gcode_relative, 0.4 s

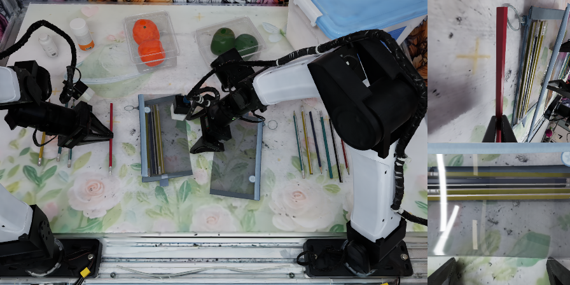R 287 28 14, -9 69 -72, 99 14 0, 90. L 267 225 36, 9 -70 -70, 10 -70 71, 6. Camera -119 -8 704, 48 -2 -88, 0 -100 2

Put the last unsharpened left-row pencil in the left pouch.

T2 G91 G1 X-5.9 Y-37.4 Z-25.0 A-0.5 B1.4 C-0.4 S0.0
